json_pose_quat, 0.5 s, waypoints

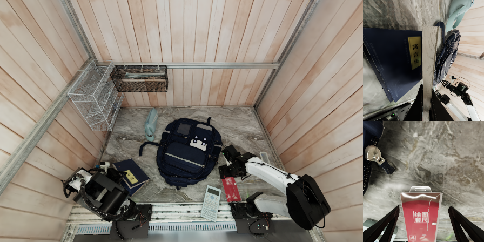R 181 -226 26, 12 0 -99, 9 -100 1, 93. L 164 356 94, 52 -56 -64, 47 -44 76, 9. Camera -117 52 888, 63 -1 -78, -2 -100 0
{"right": {"position": [0.181, -0.226, 0.026], "rotation": [0.003, 0.997, 0.044, 0.060], "gripper": 0.093}, "left": {"position": [0.164, 0.356, 0.094], "rotation": [0.395, 0.836, 0.350, 0.148], "gripper": 0.009}}

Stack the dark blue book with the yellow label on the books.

{"right": {"position": [0.189, -0.222, 0.012], "rotation": [-0.001, 0.996, 0.041, 0.075]}, "left": {"position": [0.168, 0.360, 0.092], "rotation": [0.387, 0.842, 0.343, 0.155], "gripper": 0.000}}
